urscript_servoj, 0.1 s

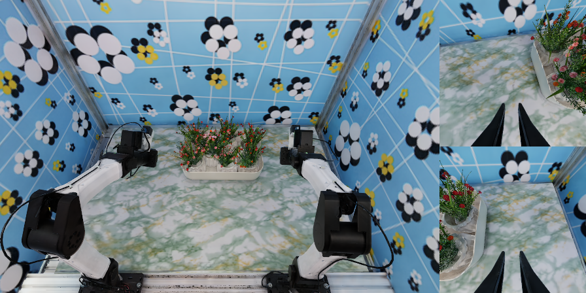R joints -3 93 64 -17 0 0, 445 -330 150, 69 -4 -72, -6 -100 0, 23. L joints -10 93 64 -17 0 0, 439 227 152, 68 -12 -73, -17 -98 0, 23. Camera -121 -57 882, 64 1 -77, 1 -100 -1
servoj([-0.0484, 1.6277, 1.1114, -0.2899, 0.0014, 0.0011]) # right
rq_move(192) # right
servoj([-0.1730, 1.6217, 1.1250, -0.3046, -0.0032, 0.0025]) # left
rq_move(192) # left

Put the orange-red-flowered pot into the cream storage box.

halt
